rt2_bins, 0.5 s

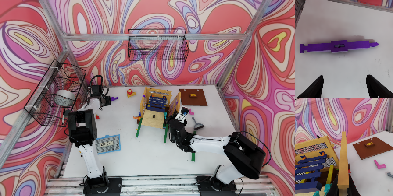R 354 -117 186, 97 -18 -16, -22 -94 -28, 12. L 518 376 84, 59 11 -80, 21 -98 2, 68. Camera -119 63 905, 63 -1 -77, -2 -100 -1

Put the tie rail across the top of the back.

0 128 128 128 128 128 128 255 132 131 124 129 129 131 63
